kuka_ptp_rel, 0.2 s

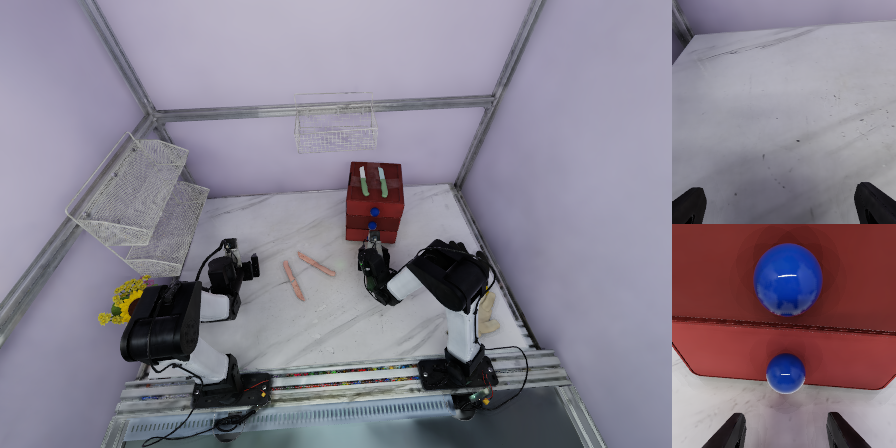R joints 38 113 38 47 40 17, 401 -127 52, 93 -9 -36, -9 -100 2, 48. L joints 4 92 20 46 -2 4, 380 326 73, 90 8 -43, 5 -100 -7, 89. Camera -126 19 847, 63 -3 -78, -7 -100 -2

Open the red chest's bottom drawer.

R: PTP_REL {A1 -1.46, A2 2.25, A3 2.40, A4 0.57, A5 -1.96, A6 -1.37}
R: GRIP(48.9)
L: GRIP(90.2)
